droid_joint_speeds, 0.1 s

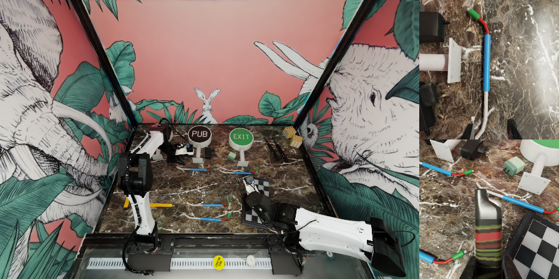R joints 63 53 24 -14 33 26, 200 -111 126, 75 30 -59, 37 -93 1, 23. L joints -2 115 92 -66 29 86, 377 198 106, -3 -49 -87, -100 1 3, 29. Camera -118 60 892, 64 -1 -77, 0 -100 1

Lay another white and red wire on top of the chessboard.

[0.00, 0.00, 0.00, 0.00, 0.00, 0.00, 0.81, -0.16, -0.52, -0.85, 0.39, -0.01, -0.20, 0.69]
